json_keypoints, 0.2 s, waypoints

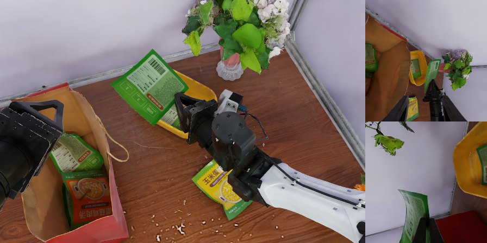R 484 -101 214, 95 27 -16, -20 11 -97, 7. L 401 122 398, 76 -36 -55, 20 -67 72, 46. Camera 154 -3 774, 44 -14 -89, -31 -95 -1
{"right": {"points": [370.2, -133.3, 232.7, 486.8, -102.5, 226.8, 481.5, -99.5, 200.3]}, "left": {"points": [310.1, 164.9, 463.8, 407.3, 99.7, 421.8, 394.4, 143.6, 374.8]}}

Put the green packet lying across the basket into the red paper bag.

{"right": {"points": [365.7, -102.8, 270.7, 482.6, -76.7, 282.9, 481.8, -71.8, 263.5]}, "left": {"points": [317.8, 163.0, 471.5, 414.8, 91.8, 439.8, 402.6, 129.0, 387.0]}}
